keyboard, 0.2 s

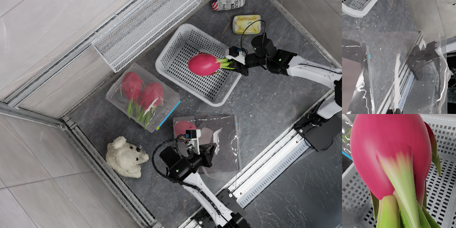R 231 1189 374, -84 54 -4, 7 17 98, 16. L 164 1126 36, 72 44 54, 57 -81 -11, 2. Camera 1351, 0 99 14, 100 0 0

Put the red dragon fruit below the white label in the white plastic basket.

R> a12 f13 w5 k1 e1 l1 x7 L> x2
